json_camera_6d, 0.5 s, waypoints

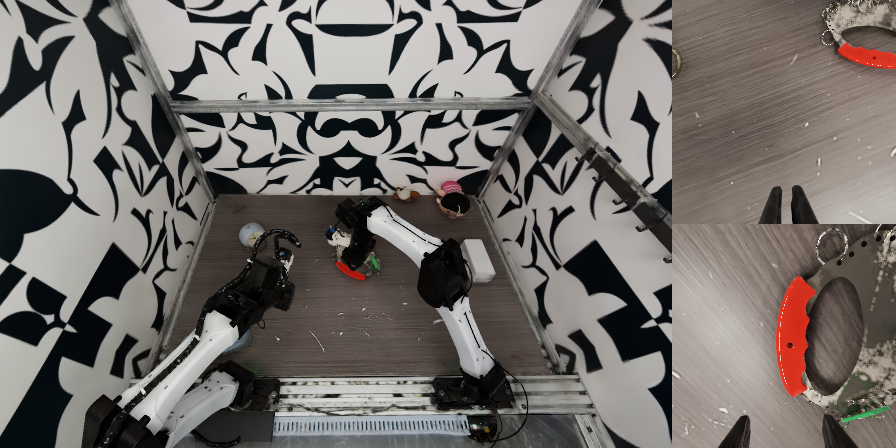R 65 125 919, -7 66 74, 54 -60 59, 46. L -145 175 798, 18 1 98, 95 28 -18, 5. Camera 885, 1 -62 -78
{"right": {"position": [0.065, 0.125, 0.919], "rotation": [-0.841, -0.443, 0.311, 0.537, -0.603, 0.590], "gripper": 0.046}, "left": {"position": [-0.145, 0.175, 0.798], "rotation": [0.273, -0.961, -0.039, 0.945, 0.275, -0.176], "gripper": 0.005}}

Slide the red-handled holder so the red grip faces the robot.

{"right": {"position": [0.054, 0.130, 0.934], "rotation": [-0.836, -0.425, 0.347, 0.549, -0.645, 0.532], "gripper": 0.046}, "left": {"position": [-0.162, 0.179, 0.787], "rotation": [0.385, -0.921, -0.064, 0.869, 0.385, -0.310], "gripper": 0.005}}
